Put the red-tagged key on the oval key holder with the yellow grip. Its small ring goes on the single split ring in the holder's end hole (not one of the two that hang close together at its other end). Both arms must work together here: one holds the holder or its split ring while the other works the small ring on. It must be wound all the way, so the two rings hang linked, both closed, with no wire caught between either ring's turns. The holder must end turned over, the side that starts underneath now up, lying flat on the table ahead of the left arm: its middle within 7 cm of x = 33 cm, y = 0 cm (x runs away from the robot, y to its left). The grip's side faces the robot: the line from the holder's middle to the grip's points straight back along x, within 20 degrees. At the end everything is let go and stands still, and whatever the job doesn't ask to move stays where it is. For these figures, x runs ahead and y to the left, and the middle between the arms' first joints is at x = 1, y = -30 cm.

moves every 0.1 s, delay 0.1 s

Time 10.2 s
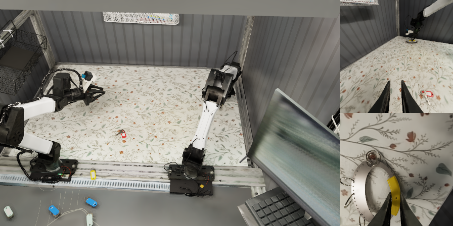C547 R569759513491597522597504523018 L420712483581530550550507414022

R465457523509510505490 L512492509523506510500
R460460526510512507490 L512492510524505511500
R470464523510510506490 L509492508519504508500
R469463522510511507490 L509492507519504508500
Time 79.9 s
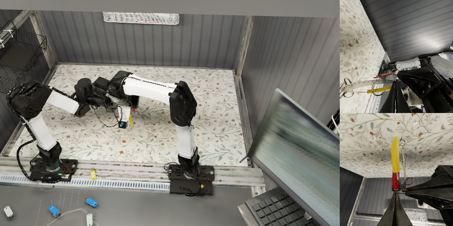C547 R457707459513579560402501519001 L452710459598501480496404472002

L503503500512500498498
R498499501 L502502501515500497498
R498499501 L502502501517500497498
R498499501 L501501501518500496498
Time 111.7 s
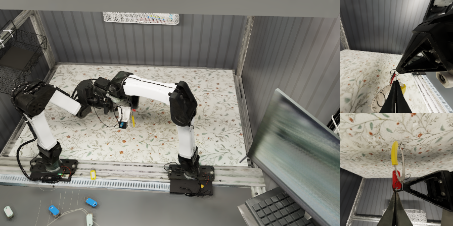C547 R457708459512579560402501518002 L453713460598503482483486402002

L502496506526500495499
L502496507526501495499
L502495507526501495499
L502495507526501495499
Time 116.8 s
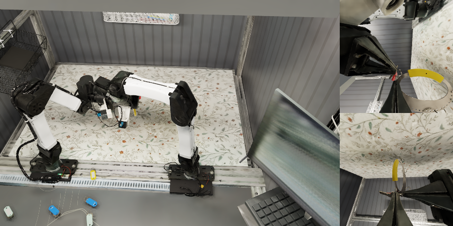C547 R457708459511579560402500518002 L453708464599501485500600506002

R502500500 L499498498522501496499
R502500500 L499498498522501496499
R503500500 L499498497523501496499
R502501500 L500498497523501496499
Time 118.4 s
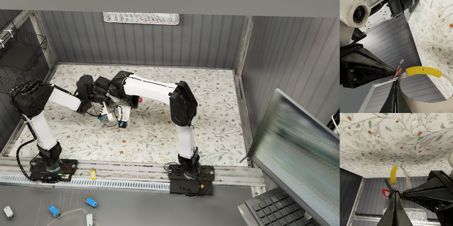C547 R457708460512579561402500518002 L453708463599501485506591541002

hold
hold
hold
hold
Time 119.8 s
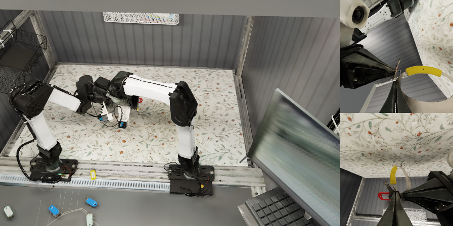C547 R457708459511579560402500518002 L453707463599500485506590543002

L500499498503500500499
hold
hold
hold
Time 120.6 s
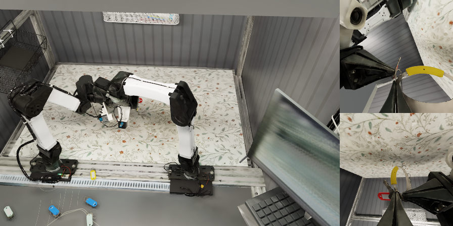C547 R457708459511579560402500518003 L453707462599501485506589546002

R501500501500500500510
R498498503 L501504500
R497498504502501502500 L501510502496501502499
R497498504502501502500 L501510503496500502499
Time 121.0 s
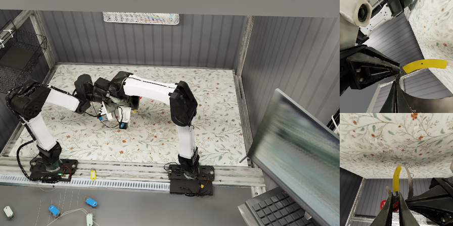C547 R458708458512580558402502517013 L452704461599499485509587549002

R497498504502501502500 L501510502496500502499
R498498504 L501509502496500502499
R498498504 L501507502496500502499
R498498503 L500505502497500502499
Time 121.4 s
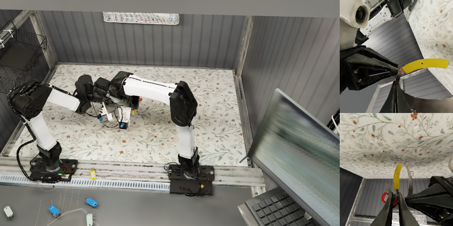C547 R458708458512580558402502517013 L453706462599499484508587548002

R498498503 L500503502
R498498502 L500502502
R499498502
R499499500
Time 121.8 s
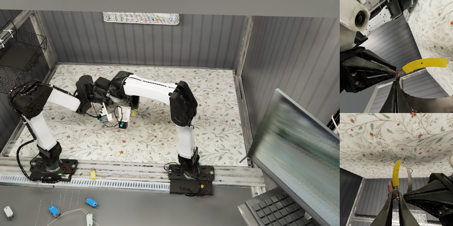C547 R457708459512580559402501518013 L453707462599500484508588546002

L500499502
L500499502
L500499502
hold
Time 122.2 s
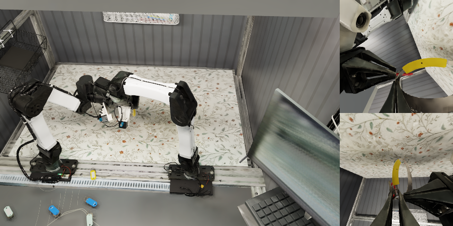C547 R457708459512579560402501518013 L453707462599501483507589545002

hold
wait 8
R499496497
R499493494
R499488491500500500510
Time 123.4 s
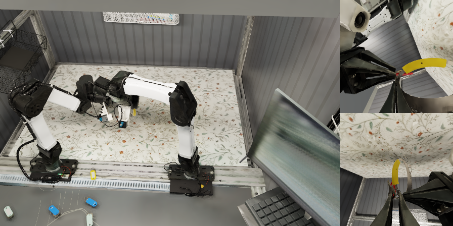C547 R457707459512579560402500519013 L453707462599501483507589545001

R500488488500499499510
R502490488499500498505
R504493490499500497507 L500500500498499500499
R505494491499500497507 L500500500495499500499
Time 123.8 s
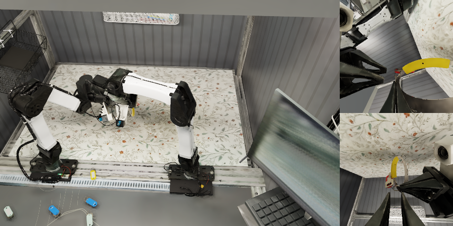C547 R455703457509579560402498518024 L453707462599501483507589545001

R505495491499500497500 L500500500493499501499
R504495492499500497500 L500500500492500501499
R504494492 L500501500491500502499
R504495493500500497500 L500501500491500502499
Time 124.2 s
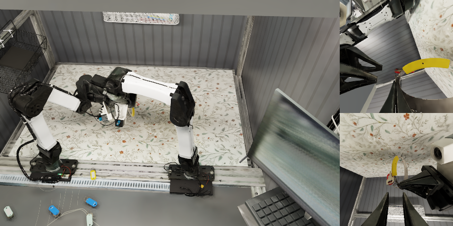C547 R455701455510579560402498518029 L453707462599500483507590543001

R504498494500500497500 L500501500484500503499
R505500496500500497500 L500501500477499504499
R505501498500500497500 L500501500469499506499
R504501498 L500501500464499506499
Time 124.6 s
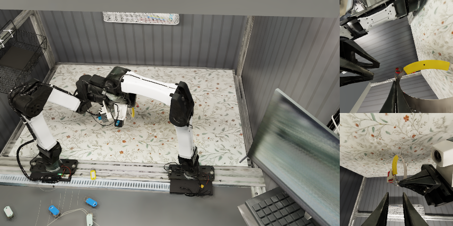C547 R455699454510579560402498518029 L453707462599500484505595529002

R504501499 L499501500460500507499
R503500499 L499501500457500508499
R502500499 L500502500454500508499
R501501500 L500502500452500509499
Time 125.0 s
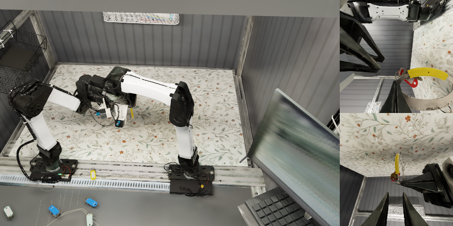C547 R456699453511579560402500518029 L453707462599501484498600494002

R501501500 L500502500450499509499
L500501500450499509499
L500501500449500509499
L499501500449500509499
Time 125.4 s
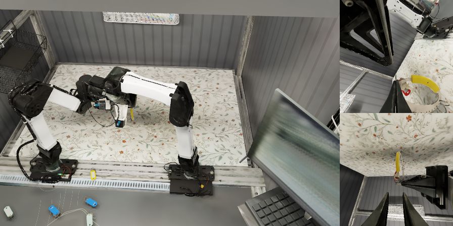C547 R456699453511579560402500518029 L453707463599501483491590456002

L499501500451500509499
L500501500452500509499
L500501499455500508499
L500501500456500508499
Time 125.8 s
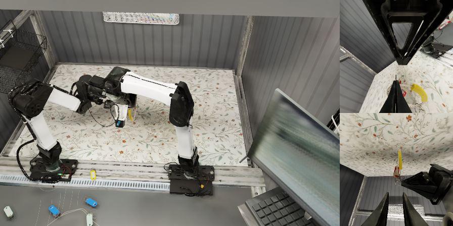C547 R456699453511579560402500518029 L453707463598502483485555418002

L500501500460499508499
L500501500463499507499
L500501500467500506499
L499501500470500506499
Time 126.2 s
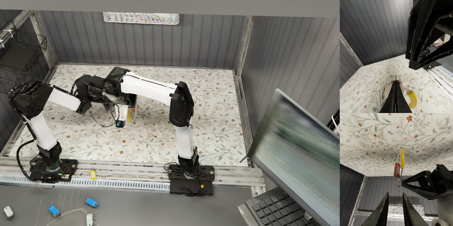C547 R456700453512579560402501518029 L453708463598502482482521404002

L499500500479500504499
L500501500487500502499
L500500500493500501499
L500500500497500501499
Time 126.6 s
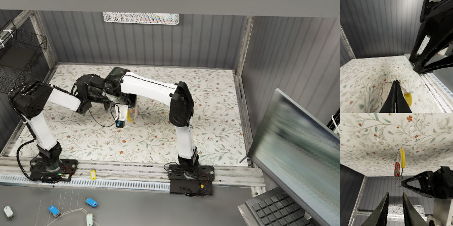C547 R456700453512579560402501518029 L453708463598503482482500402002

hold
hold
hold
hold
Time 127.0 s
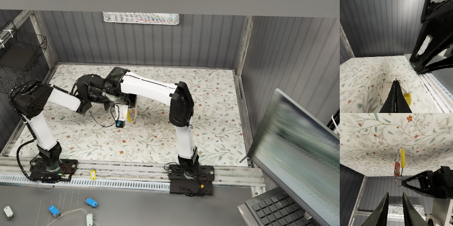C547 R456700453512579560402501518029 L453708463598503482482499402002

L489498503501498506499
L479496506502496512499
L469494508505495518499
L464497506506496522499
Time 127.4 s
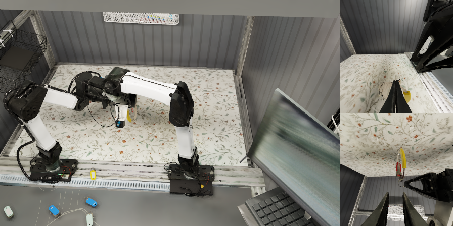C547 R456700453512579560402501518029 L450706465599509485485498401001

L462511503503497527499
L459523499499497531499
L456525497499497533499
L453520494500497533499
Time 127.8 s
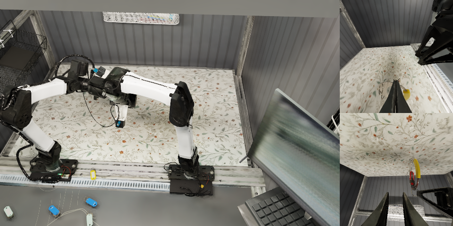C547 R456700453512579560402501518029 L442702470596526493491505400001

L453519493501498532499
L453521492500498532499
L452521494499498531499
L451519496499497531499
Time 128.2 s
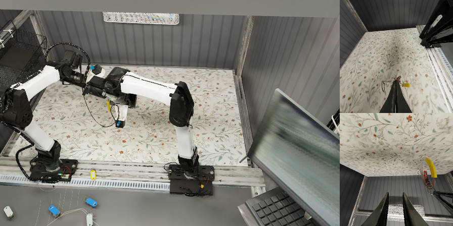C547 R456700453512579560402501518029 L429702473585553502497509401001

L450517498499496530499
L450515499499496529499
L449514500499496529499
L449514501499496529499
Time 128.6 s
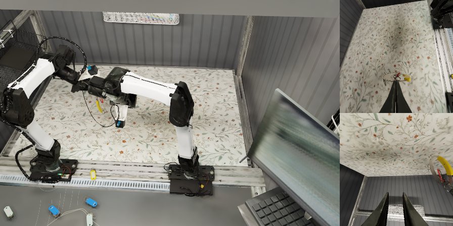C547 R456700453512579560402501518029 L415703475566574510500513401002

L449513501500496529499
L448512502500496529499
L448511503500495529499
L447511504500495529499
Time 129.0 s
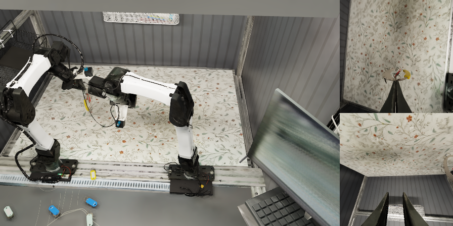C547 R456700453512579560402501518029 L399704479540590519503519402002

L447512505500494528499
L446512505499493527499
L459510503498495520499
L459509504498494520499
